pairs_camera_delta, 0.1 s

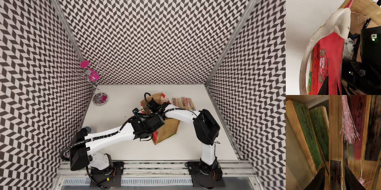R 73 215 884, -22 56 79, 95 -5 30, 33. L 33 162 746, 11 -8 99, 74 -66 -14, 12. Camera 872, -1 -64 -77

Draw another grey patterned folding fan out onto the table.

R: position x=-3 y=-3 z=-1 rotation rx=+0.2 ry=-0.9 rz=+0.6 grip=-1 | L: position x=+0 y=+0 z=+0 rotation rx=+0.0 ry=+0.1 rz=+0.0 grip=-12
